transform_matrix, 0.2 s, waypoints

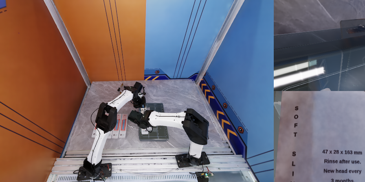R 277 -49 82, 56 -17 -81, -9 -99 14, 72. L 396 -53 77, 1 -48 -88, -4 -88 48, 0. Camera -123 35 847, 67 -4 -74, -10 -99 -3
right matrix: 0.821 -0.086 0.565 0.277 0.011 -0.986 -0.166 -0.049 0.571 0.142 -0.809 0.082; gripper: 0.072
left matrix: 0.999 -0.044 0.006 0.396 -0.036 -0.875 -0.482 -0.053 0.026 0.481 -0.876 0.077; gripper: 0.000

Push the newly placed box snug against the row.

right gripper: 0.060
left matrix: 0.999 -0.021 -0.040 0.387 -0.036 -0.907 -0.419 -0.042 -0.028 0.420 -0.907 0.051
